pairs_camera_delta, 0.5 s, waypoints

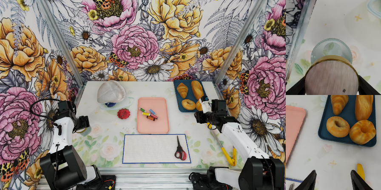R 351 119 873, -11 -2 99, 99 -14 11, 59. L -374 185 845, -12 34 93, 94 -27 22, 82. Camera 886, -1 -65 -76

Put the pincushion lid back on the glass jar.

R: position x=+0 y=+0 z=+0 rotation rx=-0.1 ry=+0.0 rz=+0.0 grip=+1 | L: position x=-3 y=-19 z=-8 rotation rx=+4.0 ry=-1.1 rz=+0.9 grip=-6
